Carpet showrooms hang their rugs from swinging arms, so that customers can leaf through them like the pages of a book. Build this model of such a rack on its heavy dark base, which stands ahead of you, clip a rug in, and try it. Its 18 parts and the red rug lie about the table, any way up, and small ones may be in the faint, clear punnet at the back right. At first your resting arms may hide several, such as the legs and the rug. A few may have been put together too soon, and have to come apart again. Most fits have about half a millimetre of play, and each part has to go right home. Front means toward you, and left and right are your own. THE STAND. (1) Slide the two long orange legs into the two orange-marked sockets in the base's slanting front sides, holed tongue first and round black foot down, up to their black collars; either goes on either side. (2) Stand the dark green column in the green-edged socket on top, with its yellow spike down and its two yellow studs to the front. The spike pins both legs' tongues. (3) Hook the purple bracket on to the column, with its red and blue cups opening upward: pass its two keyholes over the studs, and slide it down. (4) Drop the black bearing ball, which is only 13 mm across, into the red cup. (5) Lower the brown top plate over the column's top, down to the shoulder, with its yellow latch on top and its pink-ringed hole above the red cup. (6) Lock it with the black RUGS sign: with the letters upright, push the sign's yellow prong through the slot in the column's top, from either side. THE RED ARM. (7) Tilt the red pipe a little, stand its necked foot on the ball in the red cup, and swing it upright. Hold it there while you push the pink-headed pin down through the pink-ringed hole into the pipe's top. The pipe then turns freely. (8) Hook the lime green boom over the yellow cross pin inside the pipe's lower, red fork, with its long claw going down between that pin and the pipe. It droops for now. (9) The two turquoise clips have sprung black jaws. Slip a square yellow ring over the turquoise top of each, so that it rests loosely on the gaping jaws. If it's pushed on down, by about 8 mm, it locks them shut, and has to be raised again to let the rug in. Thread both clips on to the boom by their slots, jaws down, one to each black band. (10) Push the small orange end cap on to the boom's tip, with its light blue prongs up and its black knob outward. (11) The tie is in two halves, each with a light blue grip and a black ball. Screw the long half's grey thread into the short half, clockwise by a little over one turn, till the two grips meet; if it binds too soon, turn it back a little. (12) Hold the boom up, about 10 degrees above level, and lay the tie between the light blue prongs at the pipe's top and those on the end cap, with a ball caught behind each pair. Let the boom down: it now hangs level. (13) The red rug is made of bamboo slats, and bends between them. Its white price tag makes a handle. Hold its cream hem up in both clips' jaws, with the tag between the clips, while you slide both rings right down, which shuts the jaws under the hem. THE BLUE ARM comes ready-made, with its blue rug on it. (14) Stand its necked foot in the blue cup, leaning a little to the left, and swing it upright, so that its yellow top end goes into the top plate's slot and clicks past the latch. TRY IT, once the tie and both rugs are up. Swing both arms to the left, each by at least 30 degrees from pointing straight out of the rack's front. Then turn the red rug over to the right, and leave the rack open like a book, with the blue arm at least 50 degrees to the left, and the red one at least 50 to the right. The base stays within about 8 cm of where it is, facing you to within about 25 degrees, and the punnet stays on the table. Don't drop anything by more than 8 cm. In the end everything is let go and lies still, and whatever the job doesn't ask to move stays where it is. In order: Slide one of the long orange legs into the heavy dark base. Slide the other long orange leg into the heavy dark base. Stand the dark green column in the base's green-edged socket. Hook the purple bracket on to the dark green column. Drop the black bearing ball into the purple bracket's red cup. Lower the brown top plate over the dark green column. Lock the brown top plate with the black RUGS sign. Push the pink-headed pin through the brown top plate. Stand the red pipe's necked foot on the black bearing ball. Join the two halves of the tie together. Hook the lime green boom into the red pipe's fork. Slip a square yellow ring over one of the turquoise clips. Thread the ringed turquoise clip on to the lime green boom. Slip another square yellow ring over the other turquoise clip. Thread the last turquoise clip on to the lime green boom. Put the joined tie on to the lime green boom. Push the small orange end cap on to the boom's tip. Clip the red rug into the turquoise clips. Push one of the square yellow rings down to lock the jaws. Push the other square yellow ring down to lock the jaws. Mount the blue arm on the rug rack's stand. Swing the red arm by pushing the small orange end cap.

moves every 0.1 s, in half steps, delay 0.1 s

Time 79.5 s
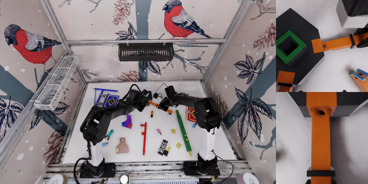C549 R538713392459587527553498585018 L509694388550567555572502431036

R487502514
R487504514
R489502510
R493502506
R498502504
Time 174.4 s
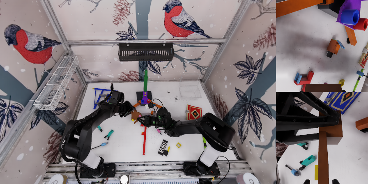C549 R497688352411532532546569557022 L488687367558574534568433529034

R488510508
R492506507
R497506507500502500479
R497504507500502500479
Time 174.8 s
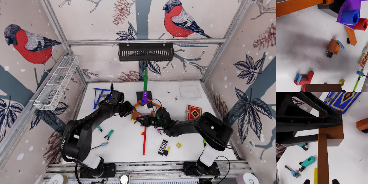C549 R496688352411533533546569556015 L488687367558574534568433529034

R497504507502502501493
R498504505502500501493
R496504505502500501493
R496504505
R496504505
R496502505
R497502503
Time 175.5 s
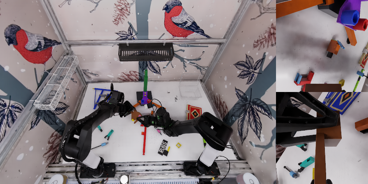C549 R496689353411532533546568556008 L488687368558574534568433529034

R498502504
hold
hold
hold
